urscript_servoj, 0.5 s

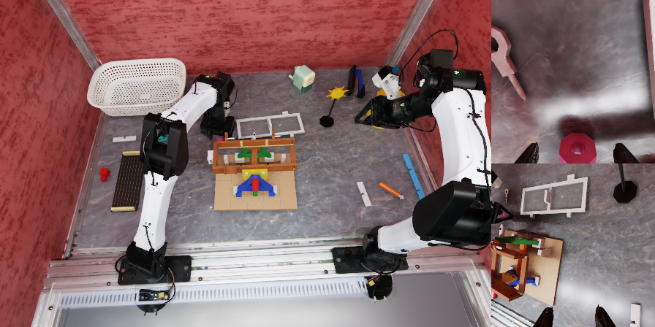R joints -13 84 87 -76 -32 -10, 310 -285 243, 37 44 -82, 11 -90 -43, 30. L joints -23 138 121 -73 0 -9, 427 117 30, -1 0 -100, -25 -97 0, 59. Camera -133 34 831, 49 0 -87, -5 -100 -2
servoj([-0.2346, 1.4671, 1.5232, -1.3196, -0.5539, -0.1696]) # right
rq_move(168) # right
servoj([-0.4037, 2.4098, 2.1084, -1.2704, 0.0026, -0.1550]) # left
rq_move(86) # left

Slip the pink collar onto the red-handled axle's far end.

rq_move(166) # right
servoj([-0.4042, 2.4121, 2.0613, -1.2148, 0.0039, -0.1527]) # left
rq_move(84) # left
